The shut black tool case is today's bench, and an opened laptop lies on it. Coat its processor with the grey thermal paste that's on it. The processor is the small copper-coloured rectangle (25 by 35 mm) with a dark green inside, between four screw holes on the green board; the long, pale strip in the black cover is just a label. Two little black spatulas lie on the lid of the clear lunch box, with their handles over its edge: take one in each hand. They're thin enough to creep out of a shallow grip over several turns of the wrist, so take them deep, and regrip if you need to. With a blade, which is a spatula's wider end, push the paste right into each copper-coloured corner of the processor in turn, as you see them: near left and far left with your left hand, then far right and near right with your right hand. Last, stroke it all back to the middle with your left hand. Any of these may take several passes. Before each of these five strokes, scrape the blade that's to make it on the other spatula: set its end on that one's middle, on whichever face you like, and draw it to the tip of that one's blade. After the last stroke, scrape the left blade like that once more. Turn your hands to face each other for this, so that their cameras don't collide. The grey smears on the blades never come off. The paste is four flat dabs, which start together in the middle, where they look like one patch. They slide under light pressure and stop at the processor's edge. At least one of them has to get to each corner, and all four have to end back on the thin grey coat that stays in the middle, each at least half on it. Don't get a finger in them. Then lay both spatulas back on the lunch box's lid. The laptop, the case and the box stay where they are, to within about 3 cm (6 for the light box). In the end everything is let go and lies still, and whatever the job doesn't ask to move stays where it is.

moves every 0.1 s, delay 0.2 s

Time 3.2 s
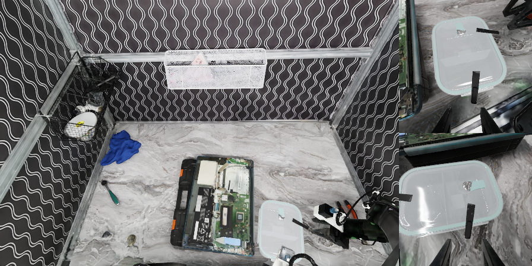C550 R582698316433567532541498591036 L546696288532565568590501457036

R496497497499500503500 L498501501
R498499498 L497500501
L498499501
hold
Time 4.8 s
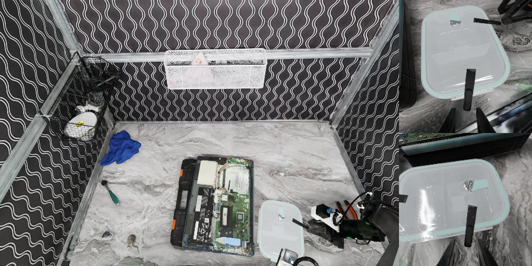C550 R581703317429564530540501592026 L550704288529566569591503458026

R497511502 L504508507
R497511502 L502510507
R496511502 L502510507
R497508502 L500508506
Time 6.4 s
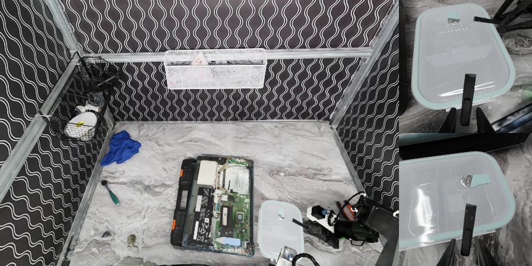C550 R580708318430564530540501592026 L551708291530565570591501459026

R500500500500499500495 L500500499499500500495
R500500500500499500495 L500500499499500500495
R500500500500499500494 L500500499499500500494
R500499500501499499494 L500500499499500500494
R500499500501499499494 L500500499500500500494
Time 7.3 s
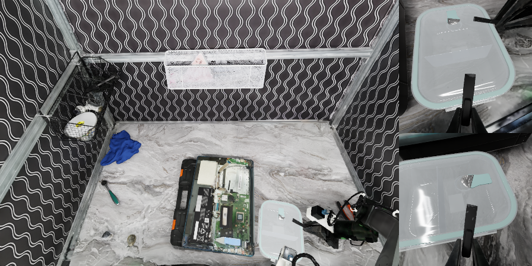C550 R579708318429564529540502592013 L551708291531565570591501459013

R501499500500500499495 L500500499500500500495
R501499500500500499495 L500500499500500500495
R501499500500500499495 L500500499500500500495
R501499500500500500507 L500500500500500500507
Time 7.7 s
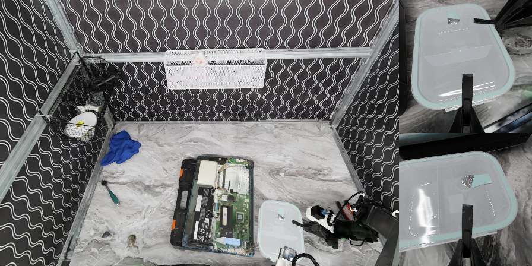C550 R579708318429564529540502592009 L551708291531565570591501459010

hold
hold
hold
hold
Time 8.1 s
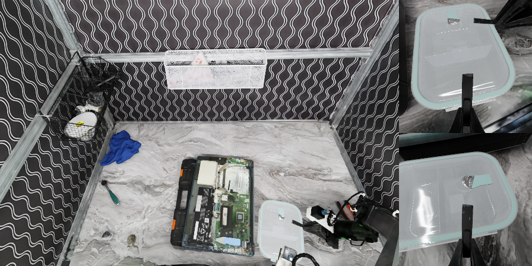C550 R579708318429564529540502592009 L551708291531565570591501459010

hold
hold
hold
R498483495497500503490 L500489499499500499490
R495466491494501506491 L501478499
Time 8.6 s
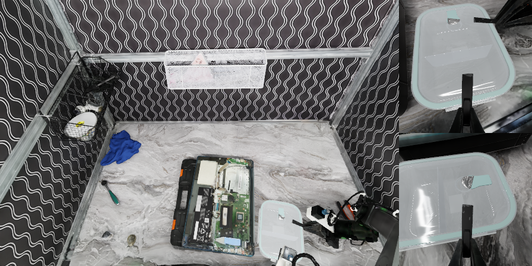C550 R579707318429564529539501592009 L551708291531565570591501459010

R494446492487508517491 L506460498497500486491
R493435493481517528491 L513443497495500472491
R479441500476520536491 L512431497492501461491
R464449506474521539491 L511426498490501456491
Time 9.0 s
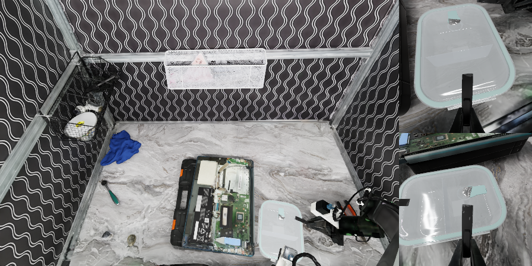C550 R580697318427562529542507591009 L551706291531565569591500459010

R452466511475516536492 L505434502489502457491
R451477516479514531492 L500443507489503460491
R456485515481512527492 L494455512489504464491
R463488516482510524491 L492460513489505465491
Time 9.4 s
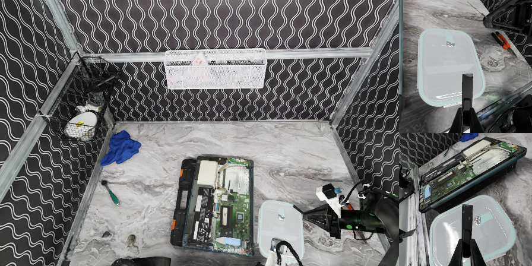C550 R571684320415544529548539579009 L550690290553557564585467459010

R470487517483509522491 L491463512489506465491
R473487516485507520492 L490464511488508465491
R476486513486506518492 L488464511488510464491
R477484513488505517491 L486463512487511464491
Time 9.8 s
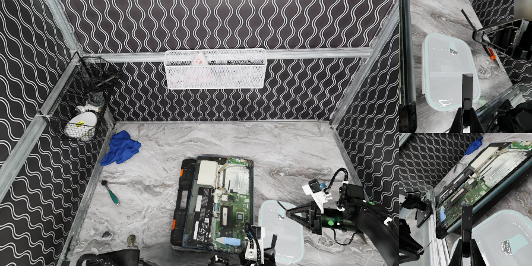C550 R558682321410533528543562565009 L542686296566549557574443463010

R479483512490504516492 L484464511487512465491
R480482511491504515491 L484464510487512466491
R481480510493503515491 L484464508488513467491
R481479510494502514492 L484465506488513469491
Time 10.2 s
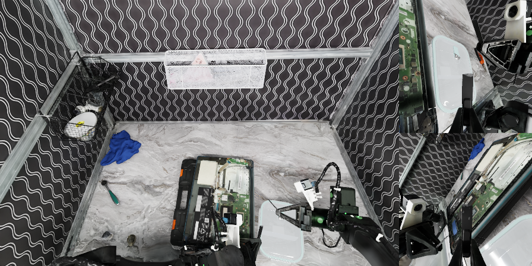C550 R550681323407525528536578551009 L533686303579540548556423471009

R481479509494502514492 L485464505490514470491
R481478510495503514492 L486462503491515471491
R481481510494503514492 L485462502492515472491
R481480510494504515492 L484461501493515473491
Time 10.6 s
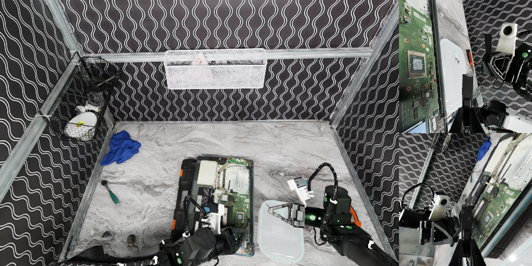C550 R544679323405516525525588540009 L525685309587530539538409483009

R480479510493504516491 L484463503494515475491
R479477509492503517492 L484465504495515476491
R479480508489503516492 L490473506494513479491
R480483507487503516492 L495479505493511482491
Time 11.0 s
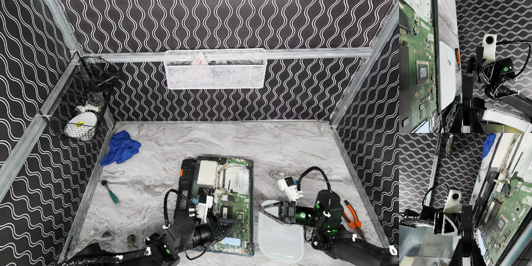C550 R537679324403508523514596524009 L518682315594517531520402494009

R481489503487503512492 L505482500495509487491
R482495501487502508492 L511483498497506490491
R489492501494503506492 L512478497502505491491
R495491503499504505492 L509476498505503492491
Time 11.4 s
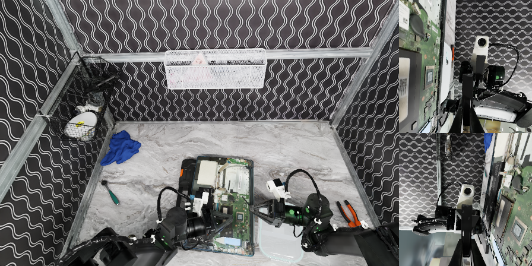C550 R529680325402503520504600503009 L515684319596512525511401508009

R500490505503504504492 L506475498506503492491
R501489504505504504492 L504475498507502492491
R501489503506503503492 L504476499507502493491
R501490503507503503492 L504476499507502493491
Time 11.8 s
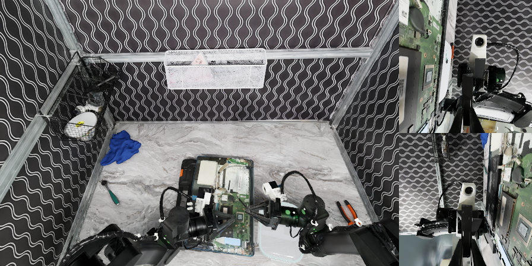C550 R527680324402503520502600494009 L517684319596512524509401511009

R500491502506502503492 L503479498506502494491
R500492501506502502492 L502483498505502495491
R500494499505501502492 L501488498504502497491
R501495499504500501492 L500493498502501498491
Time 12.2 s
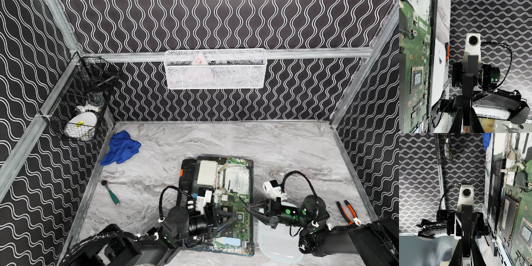C550 R527679325402502522501600497009 L518681319597507523506400508009

R501497499 L500496499
hold
hold
L500503500
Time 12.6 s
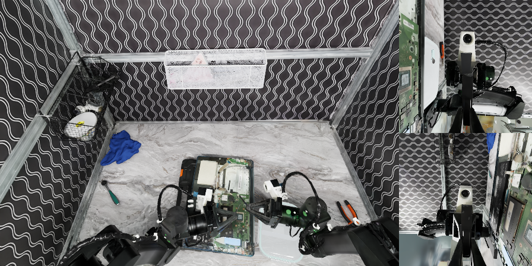C550 R527678325403499522499600500009 L518678319597504522503400505009

L500503500
L500503500
L500503500
L500503500
L499503500
L499502500
L499502500
L499502500
L499502500
L499503500
L499502500
L502503499
L505503499
L506502499
L506502502
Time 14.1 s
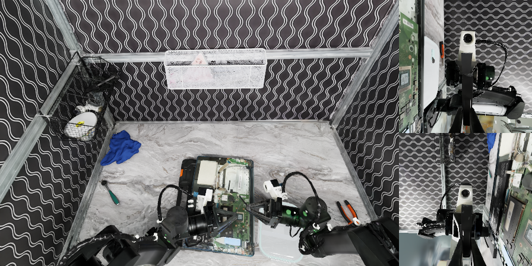C550 R527678325402499522500600501009 L518678318598504522503400505009

L506502506
L506502508
L507502508
L505501506
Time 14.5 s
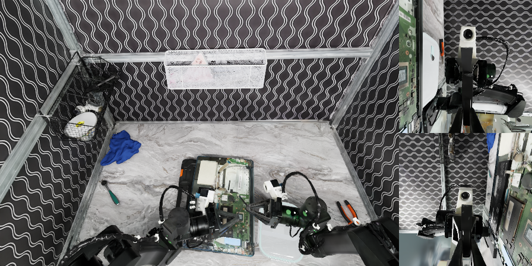C550 R527678325402500522500600500009 L519678317598504520503400505009

L504501505
L503501505
L503501505
L503501505
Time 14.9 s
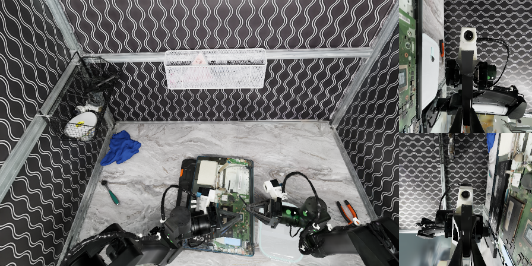C550 R527678325402500522500600500009 L520678318598504520503400505009

L502500504
L501499502
hold
hold
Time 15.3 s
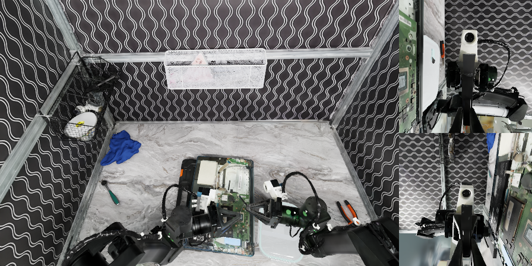C550 R527678325402500522500600500009 L521678319598505521504400505009

L501499502
L501499503
L500499505
L498499507
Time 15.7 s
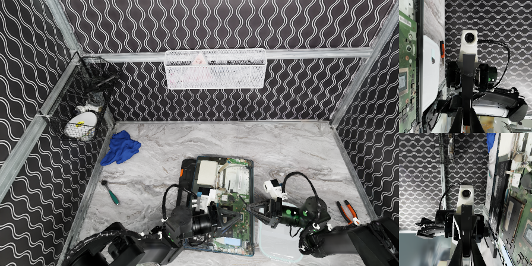C550 R527678325403500522500600500009 L521678319598505521504400505009

L496499508
R499499499 L496499508
R499499498 L494499509
R498499498 L494499509
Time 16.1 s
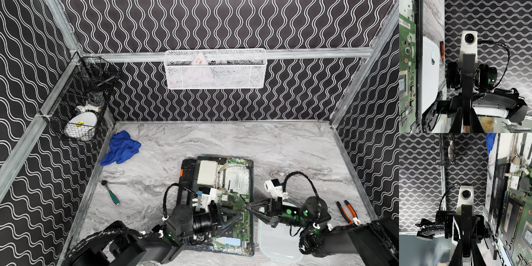C550 R527678326403500524500600500009 L521678320598505522504400505009

R498499497 L495499509
R498499497 L495499508
R499499497 L495500508
R499499497 L495500508
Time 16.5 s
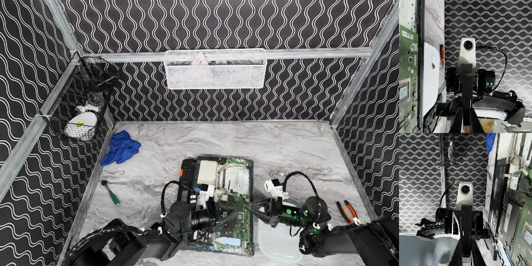C550 R528678326403500524500600500009 L520678323597504522503400505009

R499499497 L494500509
R499498498 L494501509
R499498498 L494501510
R499498498 L494501509
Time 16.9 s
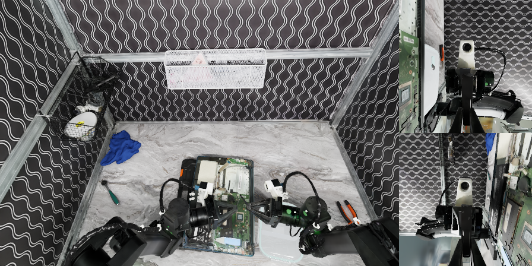C550 R527678326403500524500600500009 L519678325598504521503400505009

R499498498 L494501509
R499498498 L493501510
R514498505500506500492 L491510505498500505491
R530498514500514500492 L489520499496501509491
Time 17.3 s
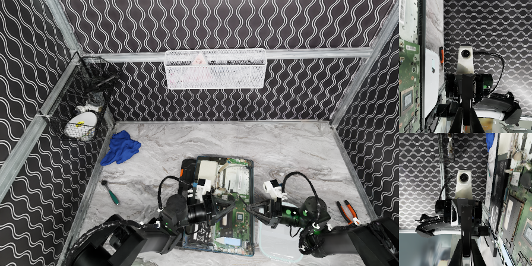C550 R527678324402500520500600500009 L517677328597503522502400505009

R549499519499521500492 L491524493498502517491
R561503521496524499492 L492521490501502522491
R560506519494524499492 L494514488505503525491
R555507517493521500492 L496514489508503527491
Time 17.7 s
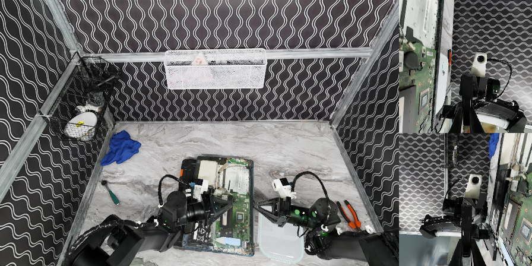C550 R536675327405498530499600504009 L515682329596513523511401508009

R542510512493516500492 L496520487508505531491
R535512511492514501492 L494525486507506534491
R521511506493509501492 L492525486508507537491
R512510503494506501492 L490524485509508538491
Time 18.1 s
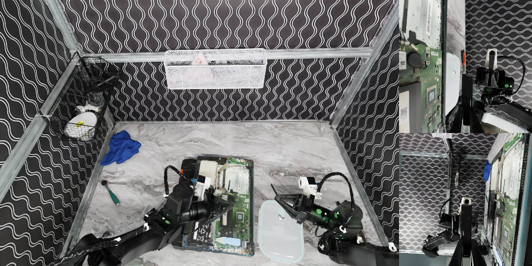C550 R552674332413499549501600504009 L516681328592532524533406498009

R507509502495505501492 L488523483509511541491
R506508503495505501492 L485522482509513544491
R507508503495505501492 L485520483508517547491
R507508504495505501492 L483524482507519549491
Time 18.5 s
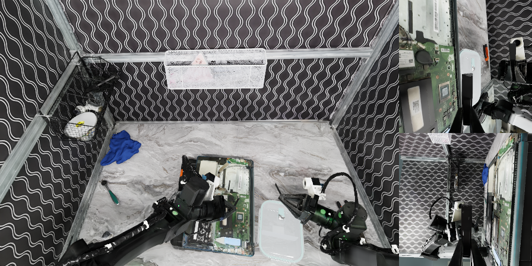C550 R554674332414499550501600502009 L518682326579557522561422485009

R506507504496505501492 L481527482504521550491
R504505503497504501492 L478526482502522550491
R503503503499503501492 L479522485500523547491
R502501503 L479519486498523544491
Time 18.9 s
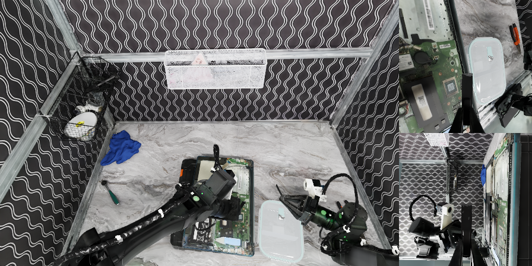C550 R555676332414500552500600500009 L521682323555582517581453465009

R502500503 L480516489497521538491
R501498502 L482514492496519533491
R500498501 L482517493495515525491
L484519493496511518491
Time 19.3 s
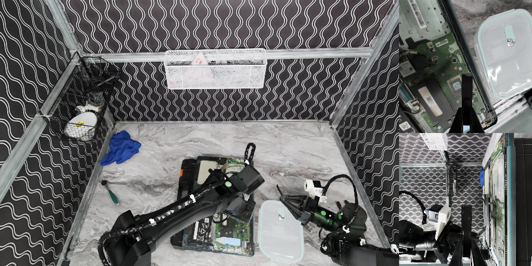C550 R556677333416501554500600498009 L524685323526596511583483447009

L482516491496507513491
L485510491496505509491
L488506493497503506491
L489506493497502506491
